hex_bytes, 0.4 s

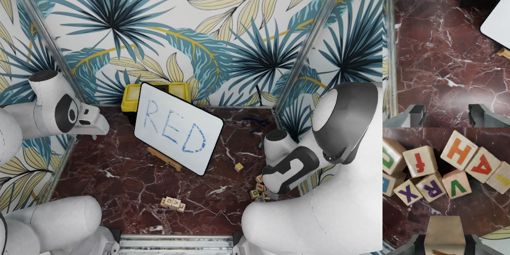R 388 801 329, 32 91 -25, 55 3 83, 30. L -389 620 439, 0 100 0, 100 0 -2, 44. Camera 882, 1 79 62, 100 -2 0

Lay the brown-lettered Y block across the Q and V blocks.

A5E7265799557F679DFFF800800800800800800716
